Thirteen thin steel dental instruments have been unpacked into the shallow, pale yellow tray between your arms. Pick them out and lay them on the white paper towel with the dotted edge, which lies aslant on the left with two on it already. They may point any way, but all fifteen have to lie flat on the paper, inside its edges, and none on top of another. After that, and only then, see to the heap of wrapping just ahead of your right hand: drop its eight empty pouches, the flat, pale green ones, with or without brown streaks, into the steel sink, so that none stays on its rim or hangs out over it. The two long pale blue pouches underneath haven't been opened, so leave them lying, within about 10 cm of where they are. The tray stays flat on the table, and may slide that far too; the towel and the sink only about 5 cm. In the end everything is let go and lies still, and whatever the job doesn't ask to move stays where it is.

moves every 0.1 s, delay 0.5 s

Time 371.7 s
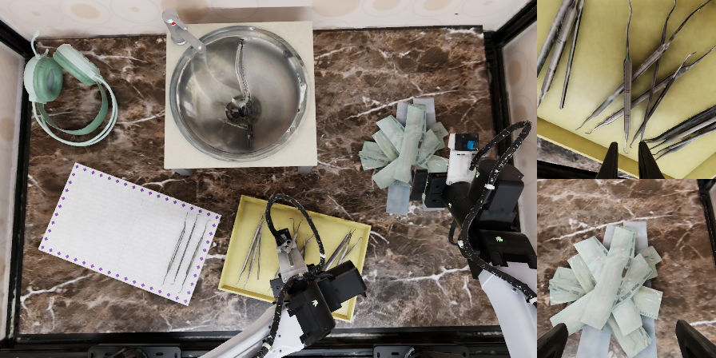C582 R577699283501579562600497501094 L504713226497600508596501528016

L498508500
L498506499
L497506499
L496506499
L496506499
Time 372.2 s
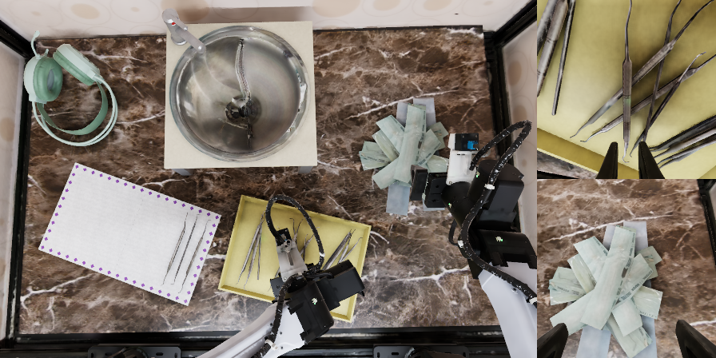C582 R577699283501579562600497501094 L505716226497600508596500528016

L497505499
L499502500
hold
hold
hold
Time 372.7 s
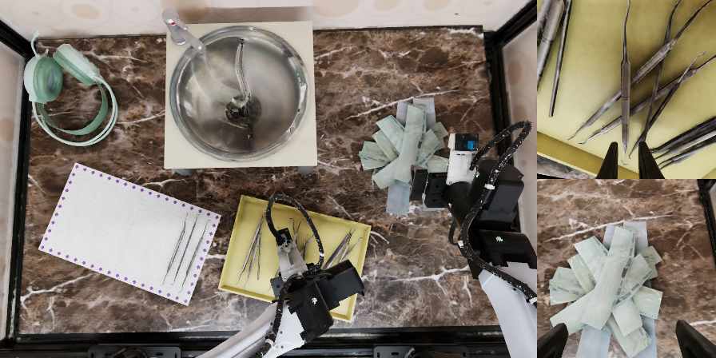C582 R577699283501579562600497501094 L504717226497600508596500528016

hold
L500502500
L501504501
L501506501
L501507500
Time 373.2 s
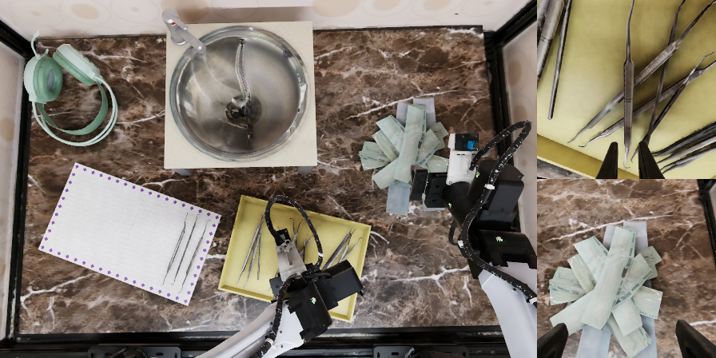C582 R577699283501579562600497501094 L504718226497600508596500528016

L500507500
L501506500
L501506500
L501506501
L500507500
L501507500
L501505500
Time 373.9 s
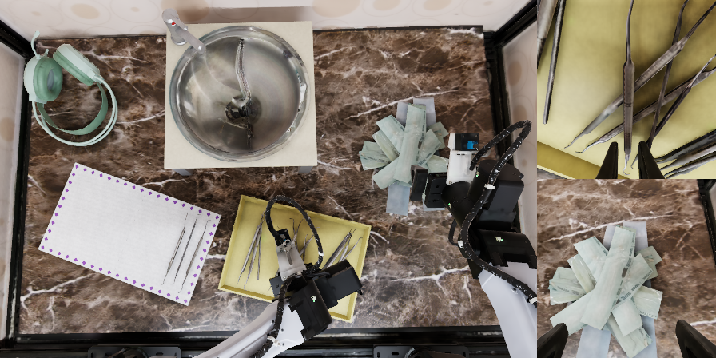C582 R577699283501579562600497501094 L504720226497600508596500528016

L501504500
L500504500
L500504500
L500504500
L500504500
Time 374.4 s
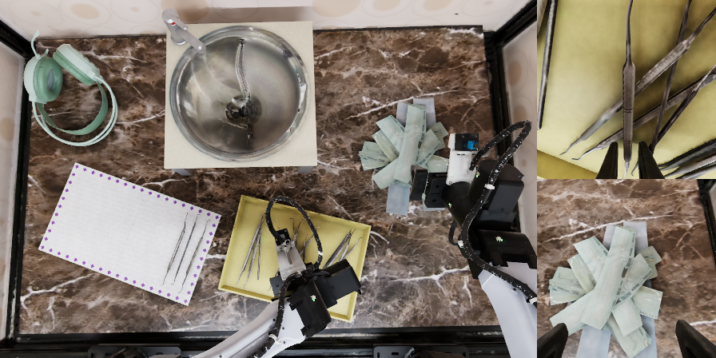C582 R577699283501579562600497501094 L504721226497600508596500528016

L499503500
L499503500
L499503499
L499503500
L499503499
L499503499
L499503500
L499502500499500501484
L499501499499500501484
L501501500499500500495
L501500500500500500495
L501498500500500500495
L501495500
L501495500
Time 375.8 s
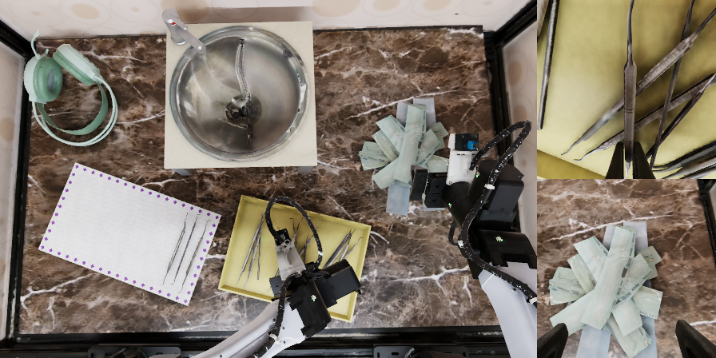C582 R577699283501579562600497501094 L504722226497600508596501528006

L501495501
L502496501
L502496501
L502496501
L502495501
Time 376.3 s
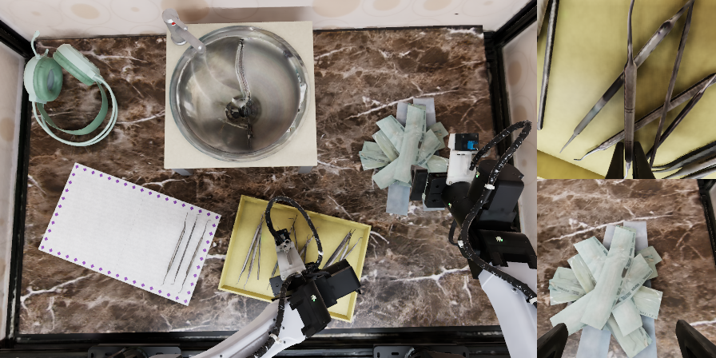C582 R577699283501579562600497501094 L504722226497600508596501528006

L502496501
L502496501
L502496501
L502496501
L501496500
L501496500
L501496500
L500482500
L500467500
L484457502500504500495
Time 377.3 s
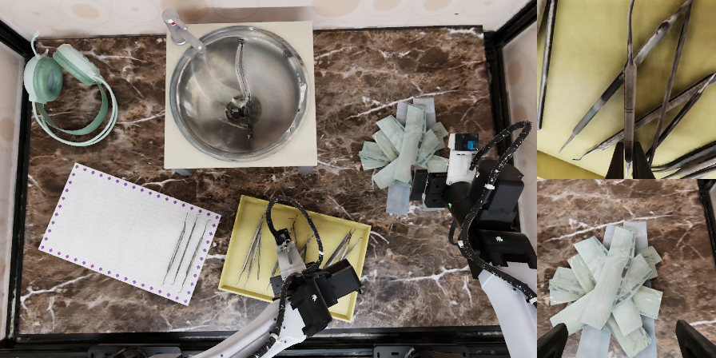C582 R577699283501579562600497501094 L504722226497600508596501528006

L466452503500509499495
L452463502500512500495
L445477503500513500495
L447493501499514501495
L466499500499512500495
L472498502500512498495
L471497504501513496495
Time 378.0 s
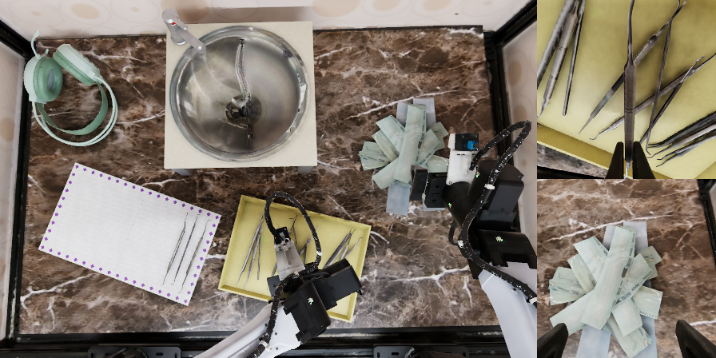C582 R577699283501579562600497501094 L499710228498600509597500523006

L461497503501514496495
L472495503501511496495
L475496504502512495495
L473498503501513496495
L462500501501514496495
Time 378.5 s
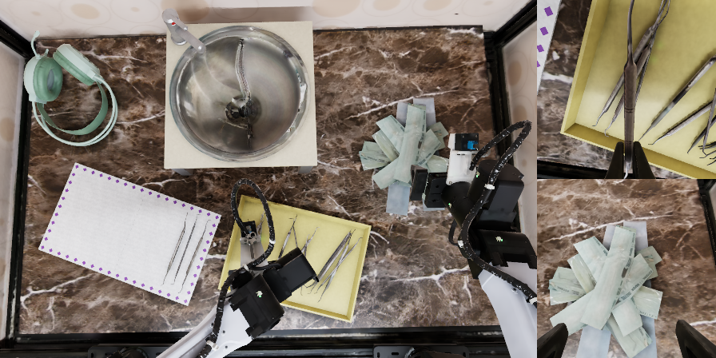C582 R577699283501579562600497501094 L481710229495600507599505511006

L473498503501511496495
L474498503502513496495
L472499503501514496495
L463501502501515497495
L473499502501512497495
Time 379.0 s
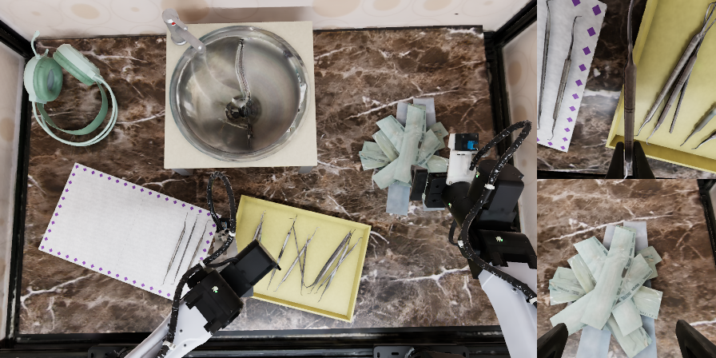C582 R577699283501579562600497501094 L466710231496600506600504500006

L475500501502514497495
L472501502501515496495
L462502502501515496495
L474500503502512497495
L478505502503515497495
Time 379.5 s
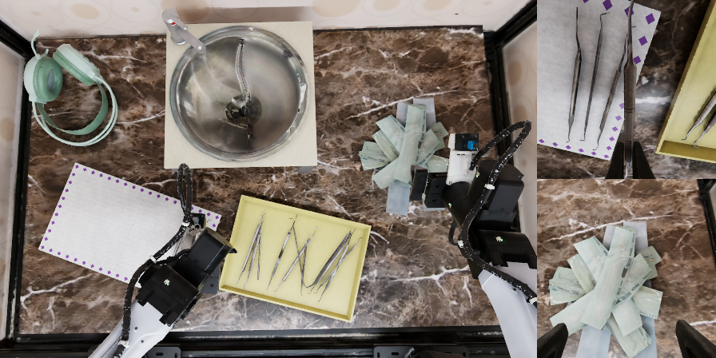C582 R577699283501579562600497501094 L451711233497600506599504490006

L480509502503516497495
L475512503502514497495
L479510505503513497495
L491505506504511496495
L498508504504509496495
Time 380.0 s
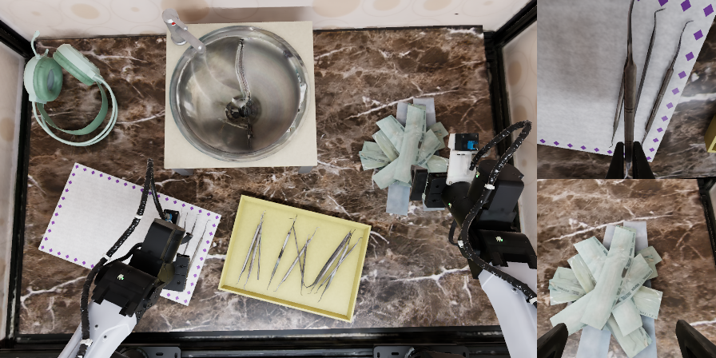C582 R577699283501579562600497501094 L439711234498600505597503478006

L502511503504506497495
L502514502503504497495
L502513502503502497495
L501512503503502497495
L501511504503501497495
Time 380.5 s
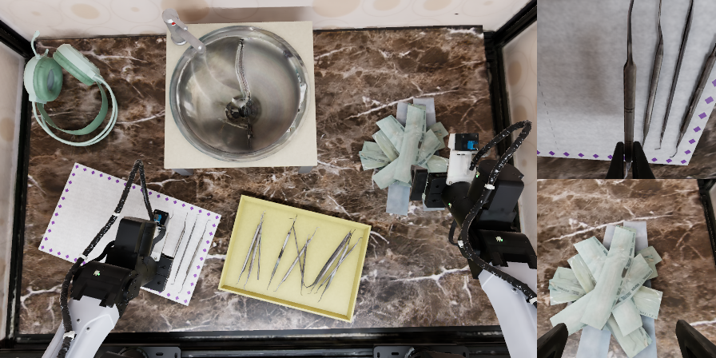C582 R577699283501579562600497501094 L430715235500600504595502468006

L501511503503501497495
L502511503503501497495
L502508502503501497495
L503504503503501497495
L503502503502501497495
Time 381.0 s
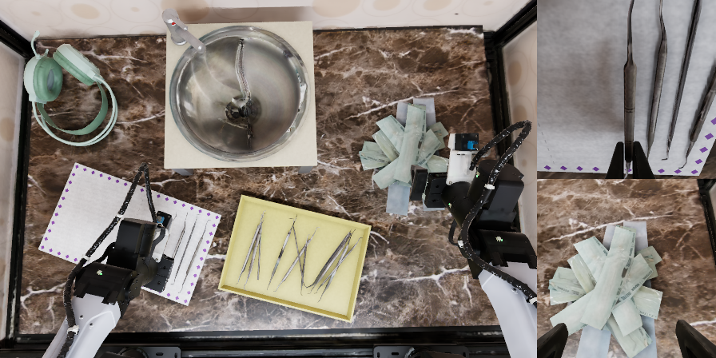C582 R577699283501579562600497501094 L429720234500600505594502465006

L503502502502500497495
L503502501502500498495
L503501502502500498495
L502501501
L502500500
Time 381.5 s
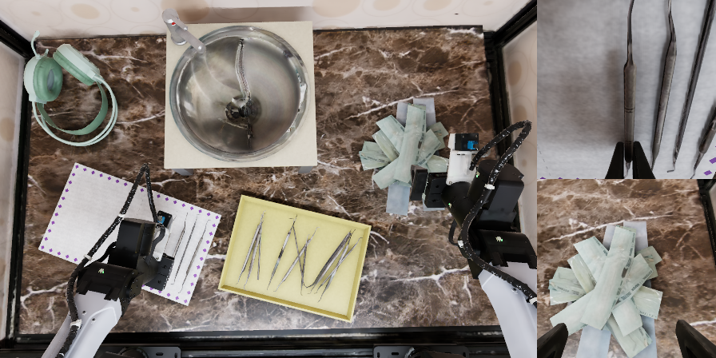C582 R577699283501579562600497501094 L429722235500600505593502464006

hold
hold
hold
hold
hold
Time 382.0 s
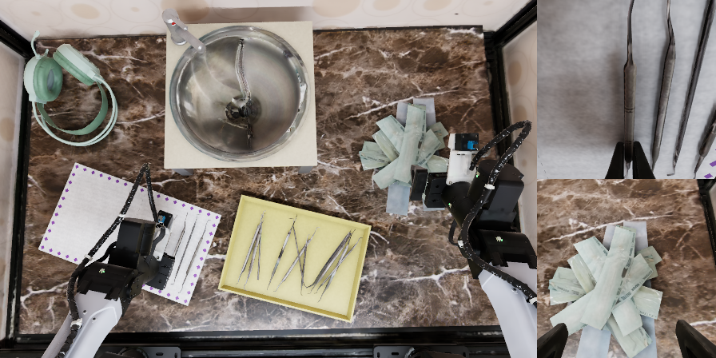C582 R577699283501579562600497501094 L429722235501600506593501464006

hold
hold
L500500501500500500514
L500500501500500500511
L500500501500500500508
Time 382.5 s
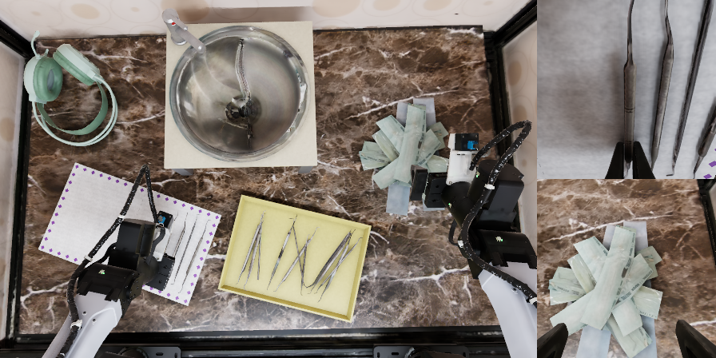C582 R577699283501579562600497501094 L429722235502600506593501464006

hold
hold
hold
hold
hold
L500486500
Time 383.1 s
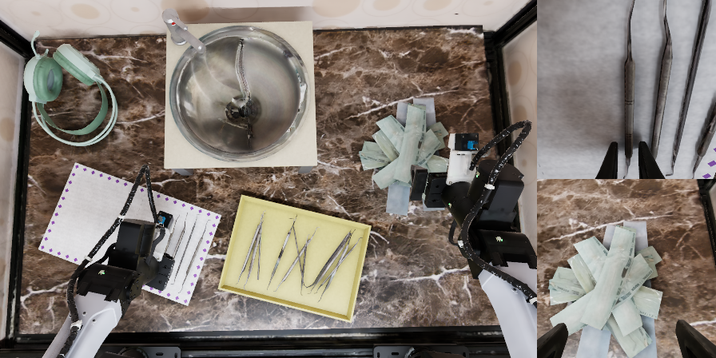C582 R577699283501579562600497501094 L429722235502600507593501464016

L500472501
L515459501501501500500
L529453501501502500500
L540468495
L542485491496500501500
L539497491495497502500
L538501495496496502500
L540499500498496502500
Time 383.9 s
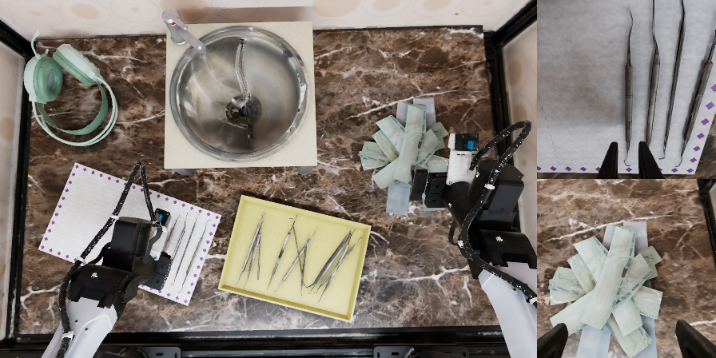C582 R577699283501579562600497501094 L433712237503599510592501462016

L540497502500496502500
L541497503500497502500
L541498503501497502500
L540499502501497502500
L541499502501497502500
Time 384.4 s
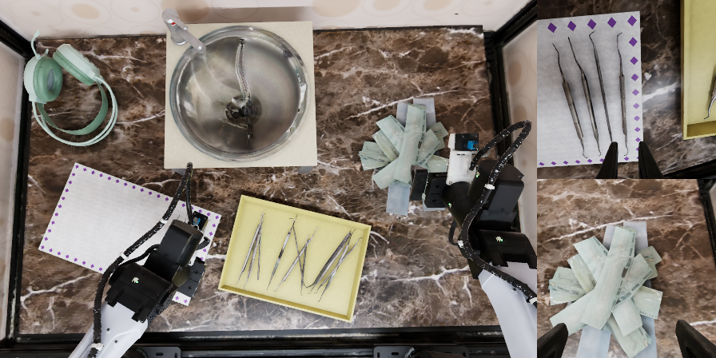C582 R577699283501579562600497501094 L452709234505600506590499457016

L541499503501497502500
L541499503501497503500
L540500502500498503500
L536500500500498503500
L530500500500498503500
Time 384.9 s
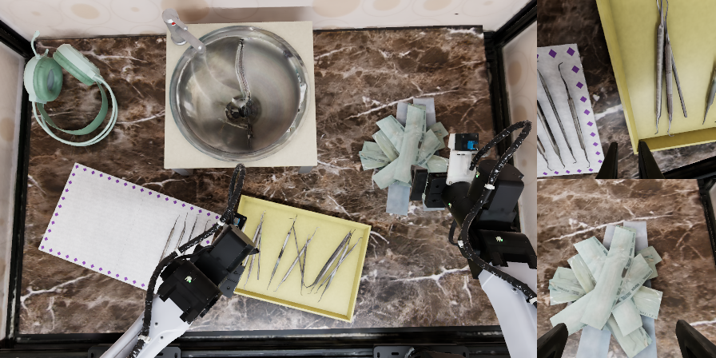C582 R577699283501579562600497501094 L470709234505600506589498455016

L523500499500498504500
L514500499500498504500
L510501499501498504500
L509501499501498504500
L510501500501499503500
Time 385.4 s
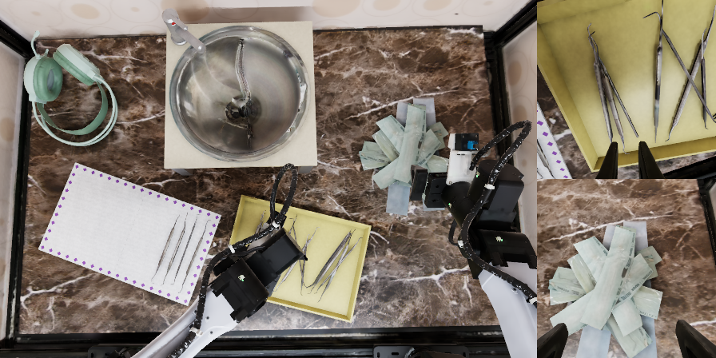C582 R577699283501579562600497501094 L488709235506600506589497454016

L510501500501499503500
L508501500501499503500
L508501500501499504500
L508501500501500504500
L506502499500500504500
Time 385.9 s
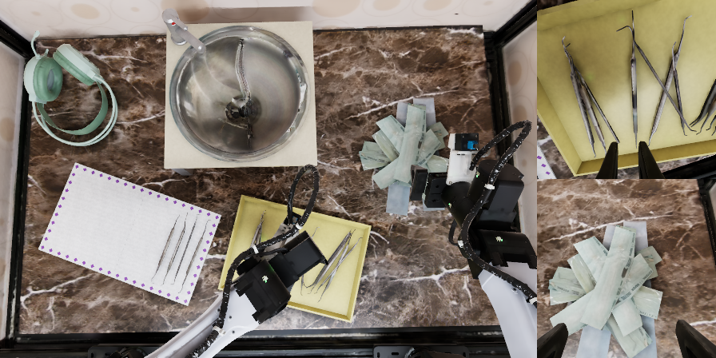C582 R577699283501579562600497501094 L494709234505600506589498455016

L503502499500499503500
L500501499501499503500
L499501499501499503500
L499501499501499503500
L499501499501499503500
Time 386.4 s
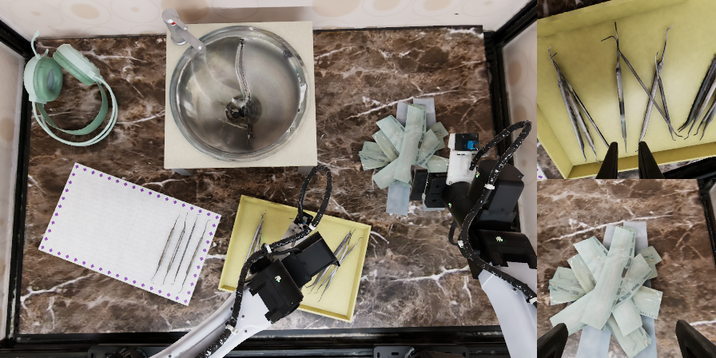C582 R577699283501579562600497501094 L498709235506600506589498454016

L499501499501500503500
hold
hold
hold
hold
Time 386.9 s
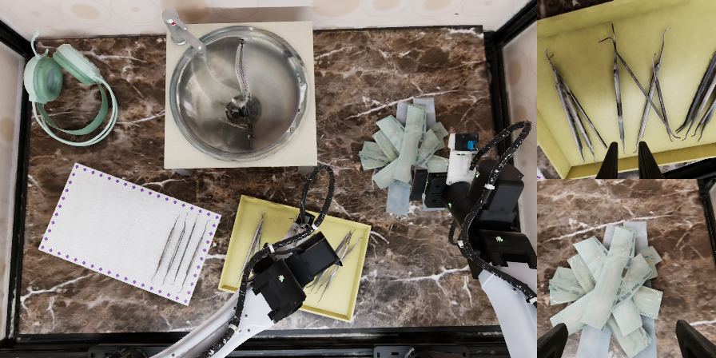C582 R577699283501579562600497501094 L498709235505600506589498455016

hold
hold
hold
L504500500499493500500
L507500500499486500500
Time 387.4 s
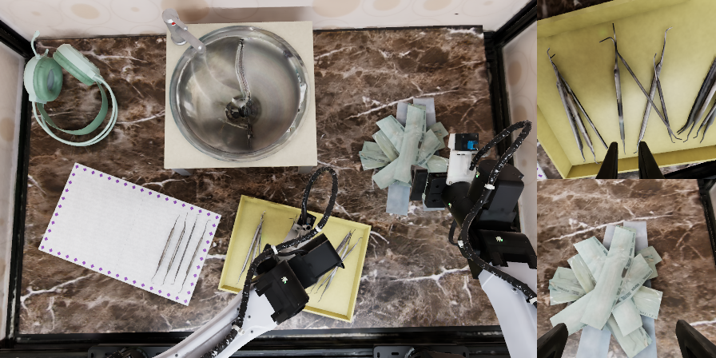C582 R577699283501579562600497501094 L498709235503600507589501455016

L510500500500480500500
L509500499500477500500
L508500499500476500500
L507500500500475500500
L503500500499481501500
L503500500499482501500
L503501500499482501500
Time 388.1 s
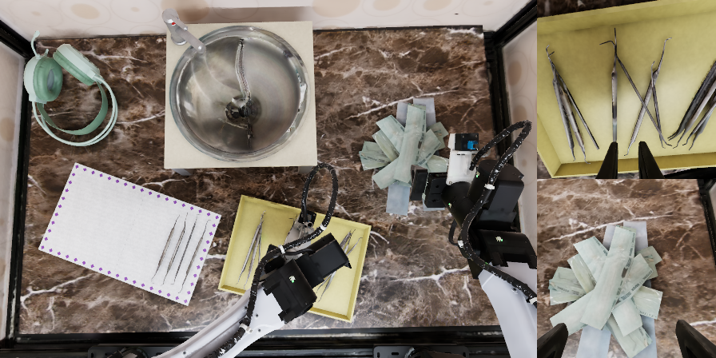C582 R577699283501579562600497501094 L502709235502600508595500468016

L502501499500484501500
L503501498499483501500
L503501498499482502500
L503500499499484501500
L499501499499489502500
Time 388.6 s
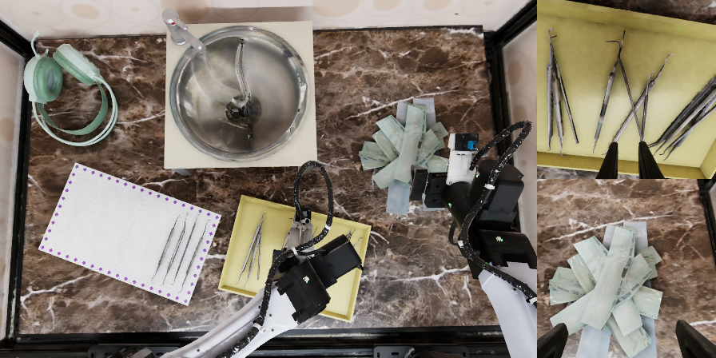C582 R577699283501579562600497501094 L506709236501600508600500492016

L496501498499493502500
L496501498500496502500
L496501499
L496501499
L496501499
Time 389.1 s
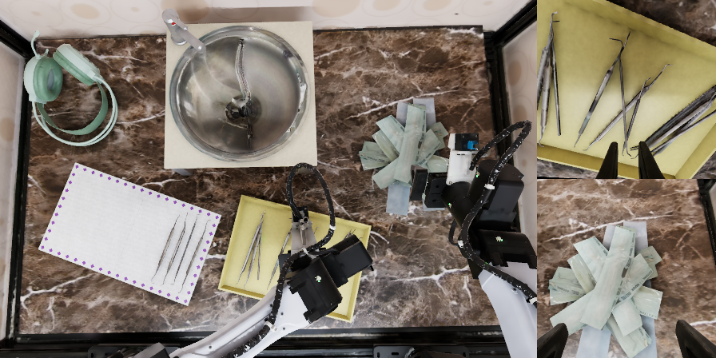C582 R577699283501579562600497501094 L508709236500600508599499510016

L497501499
L498501499
L498501499
L499501499
hold
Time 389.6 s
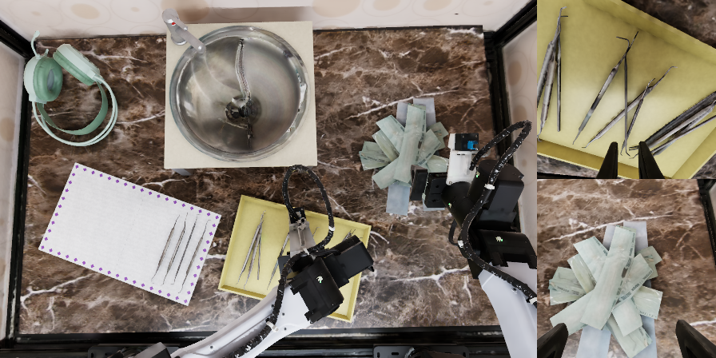C582 R577699283501579562600497501094 L508709236499600508599500514016

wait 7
L495504501499507500500
L491507502499513500500
L489509505500518499500
L493504508501521496500
L496498512502522494500
L499493513503523492500
L500492513503524492500
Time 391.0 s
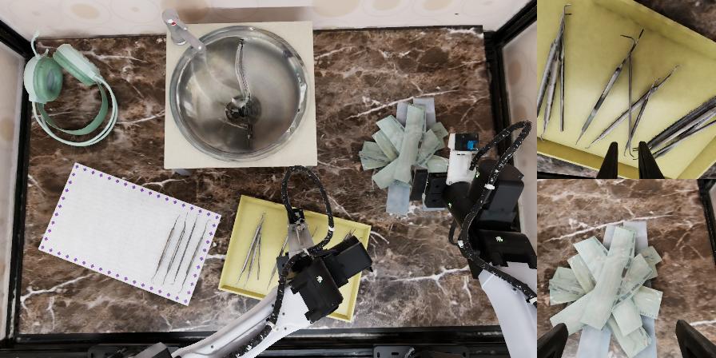C582 R577699283501579562600497501094 L505711234495600507599504510016

L499494512502524492500
L502493511502518492500
L503493510501516492500
L505492509502515492500
L504491508502515492500
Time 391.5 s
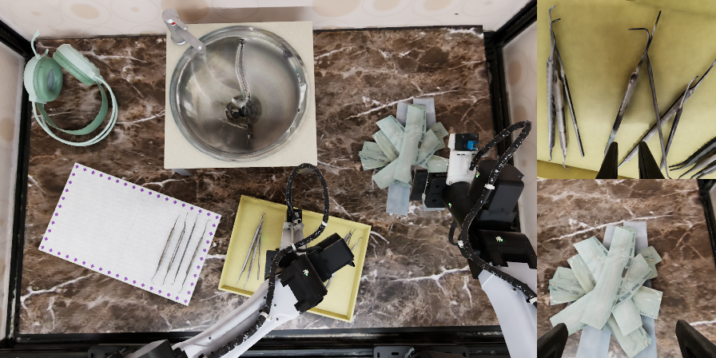C582 R577699283501579562600497501094 L499717235494600506599507485016

L505490508502512492500
L507491508502508492500
L509493507502504493500
L509495506502502493500
L509495506502502493500
